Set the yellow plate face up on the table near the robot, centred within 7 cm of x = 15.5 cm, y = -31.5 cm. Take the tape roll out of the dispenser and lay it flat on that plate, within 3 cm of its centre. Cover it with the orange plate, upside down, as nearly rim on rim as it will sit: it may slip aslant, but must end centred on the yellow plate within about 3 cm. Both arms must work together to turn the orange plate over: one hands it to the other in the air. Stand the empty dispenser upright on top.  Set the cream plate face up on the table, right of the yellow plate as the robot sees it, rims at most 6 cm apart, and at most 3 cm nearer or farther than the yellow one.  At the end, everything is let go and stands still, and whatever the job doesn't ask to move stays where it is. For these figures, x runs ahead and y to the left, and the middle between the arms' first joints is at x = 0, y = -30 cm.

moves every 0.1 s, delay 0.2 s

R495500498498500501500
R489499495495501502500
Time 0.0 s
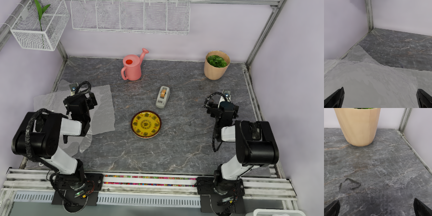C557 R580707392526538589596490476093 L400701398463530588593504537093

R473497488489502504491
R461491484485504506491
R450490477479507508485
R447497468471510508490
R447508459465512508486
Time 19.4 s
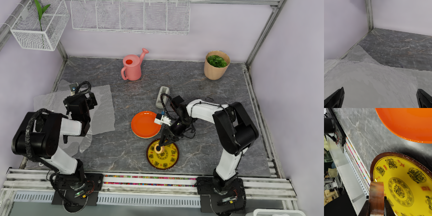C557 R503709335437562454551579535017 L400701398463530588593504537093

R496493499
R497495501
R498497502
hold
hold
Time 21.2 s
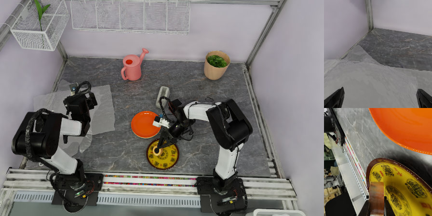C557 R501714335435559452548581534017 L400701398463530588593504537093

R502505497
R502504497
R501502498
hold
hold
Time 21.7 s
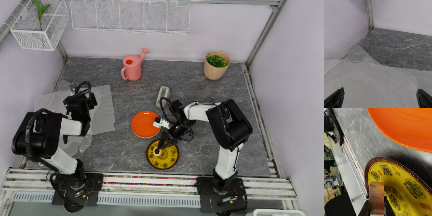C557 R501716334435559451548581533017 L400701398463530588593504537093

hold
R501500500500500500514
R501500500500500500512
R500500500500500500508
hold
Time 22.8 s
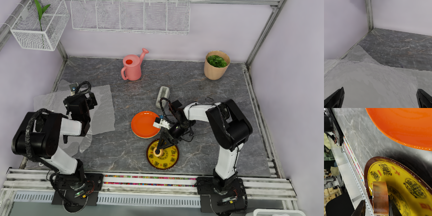C557 R502715333436558451549581532029 L400701398463530588593504537093

R512466529509499493500
R507470535515497485500
R499483547523497474500
R495495554527497466500
R495507558529499460500
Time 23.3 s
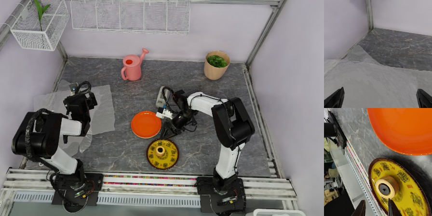C557 R504705347440569458555573541029 L400701398463530588593504537093

R498518562529502455500
R503519563529503455500
R504515565531504456500
R509509553526504464500
R513504541521504471500
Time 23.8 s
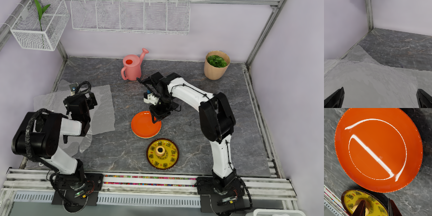C557 R495707369480597486575524562029 L400701398463530588593504537093

R517500525513503480500
R516498517509503487500
R512497510506502491500
R509497508505502494500
R506497507504501496500
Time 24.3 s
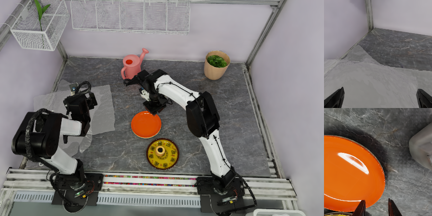C557 R497709377502600499578499562029 L400701398463530588593504537093

R504497507504501496500
R503497506503501497500
R502498505502501498500
R501501502
R501502500
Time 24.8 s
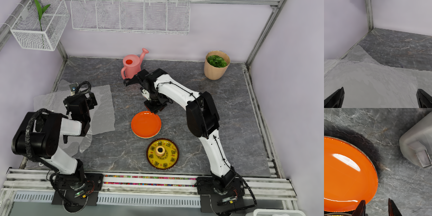C557 R498708379505600502579494561029 L400701398463530588593504537093

hold
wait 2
R498507499
R498514499
R498523499
R498530499
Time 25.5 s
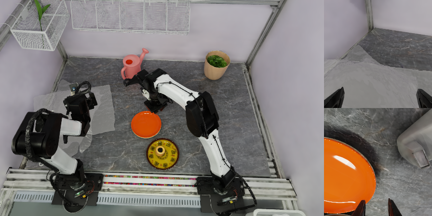C557 R498709379506600503579493561029 L400701398463530588593504537093

R497529500
R496524501
R497515501
R497509501
R498506500
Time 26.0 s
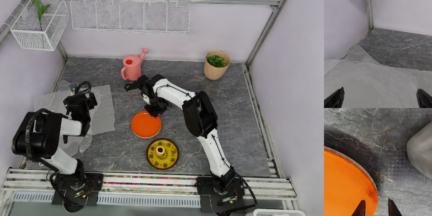C557 R498718378507600502579493561029 L400701398463530588593504537093

R499505499
R500505498
R500505498
R500503498
hold
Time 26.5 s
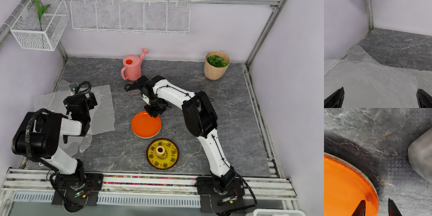C557 R498719379507600502579493561029 L400701398463530588593504537093

hold
hold
hold
hold
R500500499500500501471
R500500500500500501471
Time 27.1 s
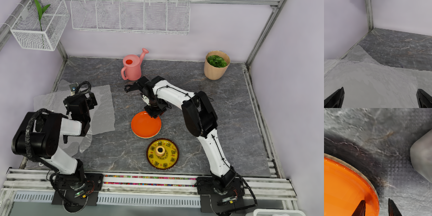C557 R498719379506600503579493561029 L400701398463530588593504537093

R500499500500500500489
R500499500501500500490
R500499501501500500490
R500490500499500502490 L506498498500504502500
R500481500497500505490 L513496497499507504500
R499466499487500516490 L531492492498518511495
R498450499479500526490 L546485489497527516495
R504440499475501532491 L560482486496536522492
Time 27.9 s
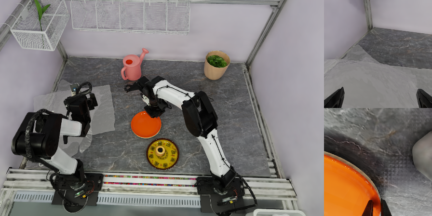C557 R497718377503600498579499561010 L403701397467530589594507533091

R510438494474501533494 L567481485495541525494
R531448479481505525495 L571487482493544528492
R549454468488509517495 L572493479492544530495
R563456465495513511495 L572499475493544532493
R566456474501515509495 L572501472494544532495
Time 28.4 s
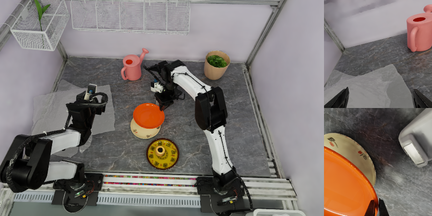C557 R508705376473593475580536547006 L427689390505525597593534487079

R562463483504515508495 L570498470499542532493
R557471485503514506495 L569493468504542532495
R540478489503509506495 L567493464509540532493
R526482490502505505495 L565493461513539531495
R511486493501501505495 L563492458518538530494
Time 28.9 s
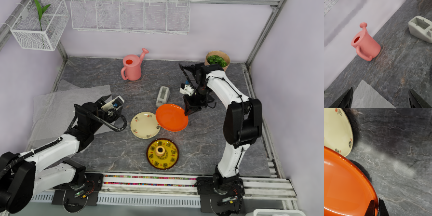C557 R535694367464592484588539528006 L455688377544533584554564446068

R502488494501499504495 L560490457522536529500
R498489495501499504495 L559489456526536528494
R498489495501499504495 L558487456528535526500
R498489495501499504495 L552487461528532524495
R498488496501499504495 L548488465527529522500
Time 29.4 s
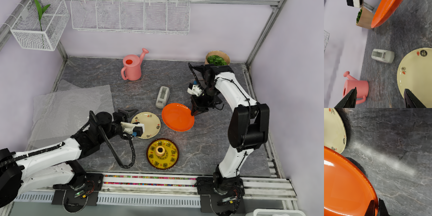C557 R538693366464592485588539526006 L480687356571534561499588452059

R498489496501499504495 L535490476521521517500
R498492497500499503495 L525492484516515512500
R499495500 L512494494510508507500
R500498502 L505496498506504504500
R501498503 L503496500503502502500
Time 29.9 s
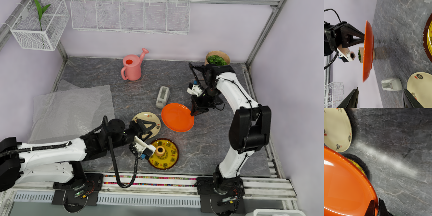C557 R537690364461591484586542527006 L494685345581535547471594479057

R501499503 L503496500
R500500503 L503495500
L503495500
L503496500
L502498500
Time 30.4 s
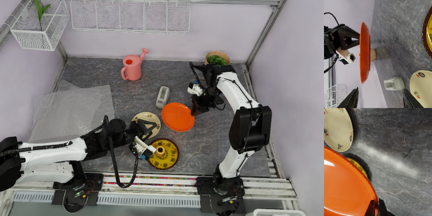C557 R537690364460590485586543528006 L494685345581535547470594482057

hold
hold
hold
hold
L504498502500500503500
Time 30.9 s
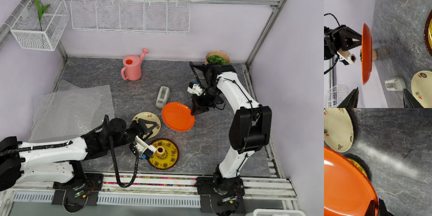C557 R537690364460590485586543528006 L494684345581535547469594482057

L509496505499500505500
L518492511498499512500
L524491517497498517500
L525499518496498518500
L520511517496498517500
L512528514496498514492
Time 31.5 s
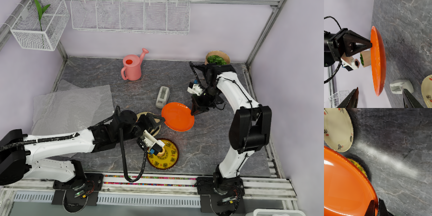C557 R537690364460590485586543528006 L505677349577543546460590482057

L510534512497499510492
L508529510499499506494
L509518510
L507503508
L505495507503499497500
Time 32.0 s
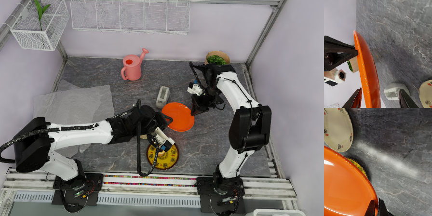C557 R537690365460590485586543528006 L510689353570557544447582478047

L503492506503499497460
L502493505502499497460
L502494505502499497474
L501496504502499498493
L501497503502500499494
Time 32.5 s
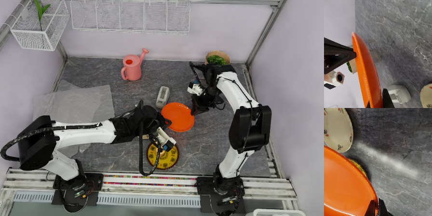C557 R537690365460590486586543528006 L511688354570555545449583478008

L501497502502500499494
L501497502502500499494
L501498502
L501497502
L501498502
R501500498 L501498502
R501500498 L501498501
R501500498 L500498501
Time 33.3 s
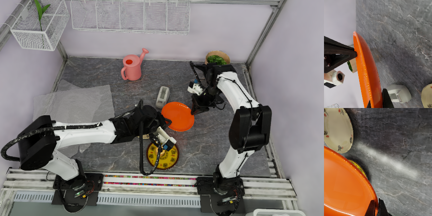C557 R537690365460590486586543528006 L511688354570555545449583478008

R501500498 L500498501
R501500498
R501501498
R501501497
R501501498
R501501498
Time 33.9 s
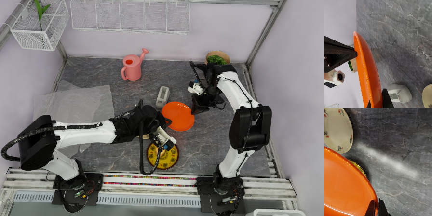C557 R538690365460590486586543528006 L511688354570555545449583479008

R500501498
R500501498
R501501498
R501501498499500500521
R500500498499500500521
R500501499500500500516
R499501503 L498504498496499501494
R499501504 L497506498496498501494
R499501504 L497505498496498501494
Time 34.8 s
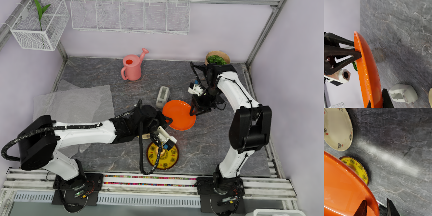C557 R538690364460590484586543526025 L512686355572552546450585483007

R499501504 L497505498496499501494
R499500504 L497505498497499501494
R502492504 L498504498
R506484504 L498503498
R516478513503502499500 L499502499
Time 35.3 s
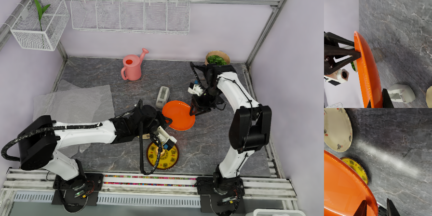C557 R538690364460590485586543526026 L512687354571553546450584480007

R524474522504503498500
R528483531504505496500 L500500499496499498494
R527492534504506495500 L500499498493498495494
R515501533503505494508 L499499497482494486494
R505504534504506494508 L499497495474491479494
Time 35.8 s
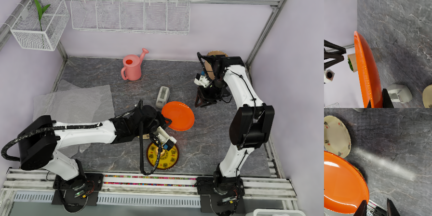C557 R545683374462592493589539523026 L511688354570554545451584476007

R498505536505507494511 L499497492465487471494
R494505539507509495507 L501494490459486466494
R490505539508509495510 L503490490456485462494
R488506540509509495507 L504486491455484459494
R486506538509510494510 L505484490455484458494
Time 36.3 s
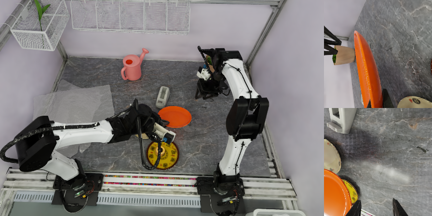C557 R546686386468595500593531518043 L509691354576553537480574435007

R484507536510511494507 L505482489455484458494
R480507532510512494509 L504479489454485460494
R477508529511513494506 L503477490453486461494
R474510526511514493509 L500476488451488464494
R472513522511514493506 L498477486450490467494
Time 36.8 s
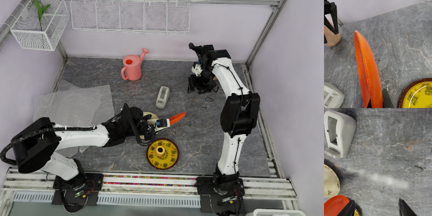C557 R539689396476597511597522510057 L507691351586540530523523405007

R469516517511515493508 L496479483447494472494
R468517515512516492506 L494481480445498475494
R466516513513517492508 L492486477443501478494
R465514514514518492506 L490492473442504480494
R466515514514518492508 L489501468441507484494
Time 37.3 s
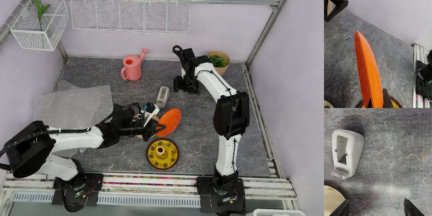C557 R524695398488597523599512500070 L504686347593530520533452419007

R467516514514519492506 L487507465441509487494
R468515513514519492508 L486511464444511491494
R467512513515519493506 L486514464447512493494
R472505515515516495505 L490512469459511495494
R479499516514514496500 L493511475469510497494
